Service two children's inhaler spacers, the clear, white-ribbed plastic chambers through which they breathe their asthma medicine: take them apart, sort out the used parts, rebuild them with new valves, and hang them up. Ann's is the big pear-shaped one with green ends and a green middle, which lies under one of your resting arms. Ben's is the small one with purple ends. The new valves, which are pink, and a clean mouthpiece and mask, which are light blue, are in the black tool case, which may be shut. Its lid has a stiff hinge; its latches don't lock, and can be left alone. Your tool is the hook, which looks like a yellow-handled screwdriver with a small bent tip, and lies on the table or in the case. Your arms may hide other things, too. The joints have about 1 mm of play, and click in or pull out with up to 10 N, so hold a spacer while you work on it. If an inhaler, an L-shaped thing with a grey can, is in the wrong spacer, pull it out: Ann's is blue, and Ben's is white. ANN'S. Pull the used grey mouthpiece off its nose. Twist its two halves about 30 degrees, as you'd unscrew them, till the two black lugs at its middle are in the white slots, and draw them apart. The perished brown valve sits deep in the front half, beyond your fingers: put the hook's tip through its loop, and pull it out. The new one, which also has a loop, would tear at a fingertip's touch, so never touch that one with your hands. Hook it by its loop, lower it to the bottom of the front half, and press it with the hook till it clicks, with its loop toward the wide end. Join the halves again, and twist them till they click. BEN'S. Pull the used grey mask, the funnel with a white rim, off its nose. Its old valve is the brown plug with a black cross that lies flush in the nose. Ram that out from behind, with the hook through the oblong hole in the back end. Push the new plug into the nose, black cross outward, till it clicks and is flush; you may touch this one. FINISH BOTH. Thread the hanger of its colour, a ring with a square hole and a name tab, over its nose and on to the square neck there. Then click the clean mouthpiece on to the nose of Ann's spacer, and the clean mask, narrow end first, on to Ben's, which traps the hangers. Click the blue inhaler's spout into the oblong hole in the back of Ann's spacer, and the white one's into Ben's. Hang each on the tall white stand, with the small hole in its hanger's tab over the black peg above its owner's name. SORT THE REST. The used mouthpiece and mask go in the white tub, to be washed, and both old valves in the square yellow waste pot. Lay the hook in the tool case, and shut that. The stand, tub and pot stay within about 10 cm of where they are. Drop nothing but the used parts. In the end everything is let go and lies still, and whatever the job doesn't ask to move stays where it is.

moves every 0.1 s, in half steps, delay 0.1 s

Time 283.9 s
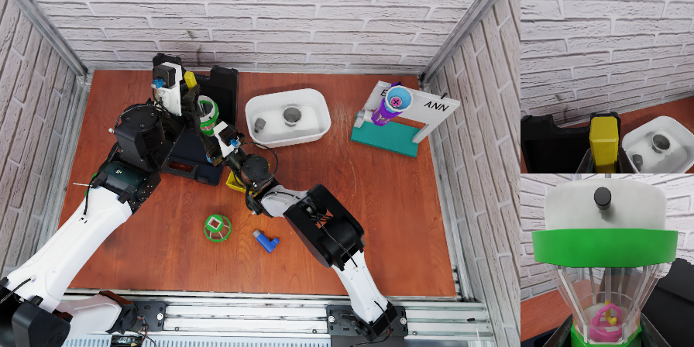C570 R465682354435479573574500567044 L467644351531519593595493470015

R502494500 L491482492
R502496502 L490488490
R502496502 L488490488
R502496502 L490498486
R502498502 L492502486
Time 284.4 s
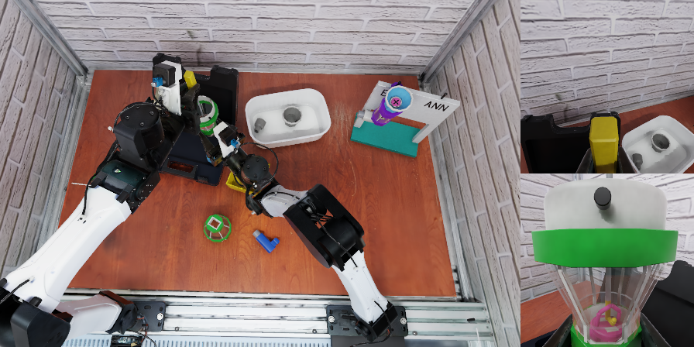C570 R465682354434478572574500567044 L467644351531519593595493470015

R502496502 L492508488
R502496502 L494510491
R502498502 L494510491
R502496502 L494508491
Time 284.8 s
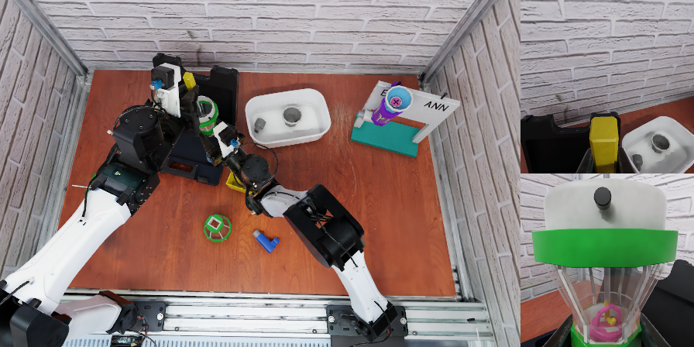C570 R465682354434479572574500567044 L466644350531518593595493470015

R502494500 L494506491
R500494500 L494506491
R500494500 L494506491
R500494500 L495506493
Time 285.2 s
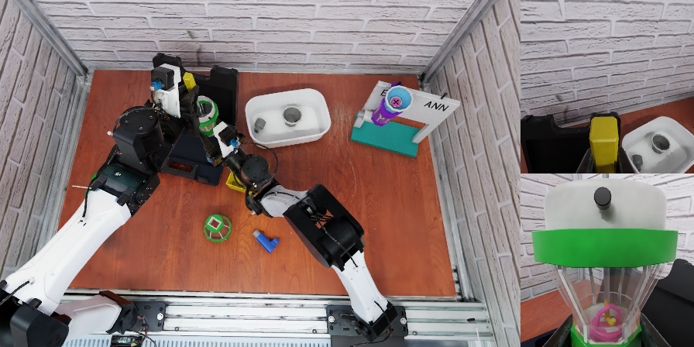C570 R465682354434479573574500567044 L466644350531517594595493470015

R502494500 L497508495
R502494500 L496506497
R500494500 L498504500
R500494500
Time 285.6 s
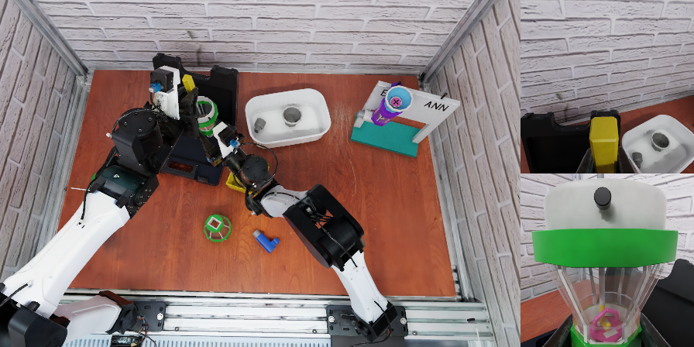C570 R464682354434479572574500567044 L466644349531518593595493470015

R500494500
R502494500
R500494500
R500494500
R500496500 L497496504
R500496500 L497488506
R500494500 L490488510
R500496500 L485484514
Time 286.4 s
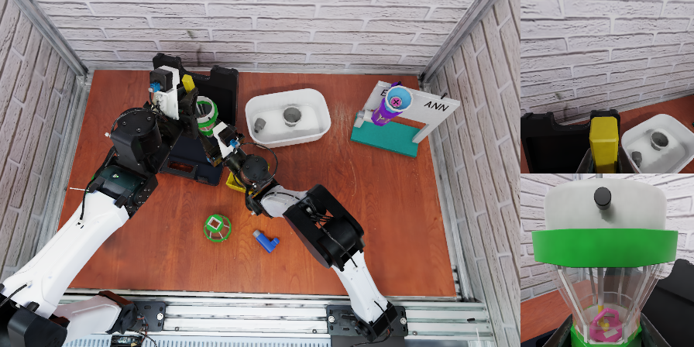C570 R464682354434479572574500567044 L466644349532519593595493469015

R500496500 L485478514
R500496500 L488472512
R500496500 L492452513
L494436511506496499490
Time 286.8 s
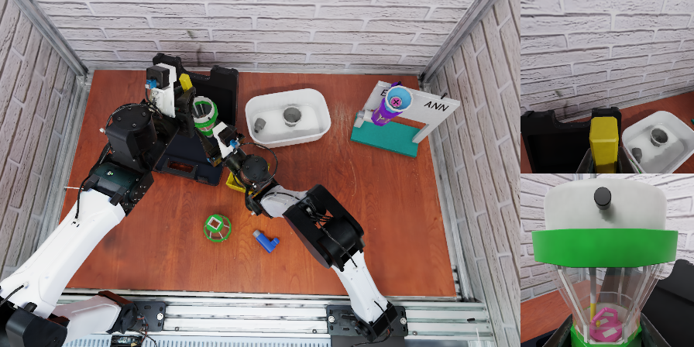C570 R464682353434478572574500567044 L464644350532522592595493468015

L496438511509496497490
R502508502 L496448511509496497490
R501520504495500495490 L498460512511498498490
R501522504493500495490 L498462512511498496490
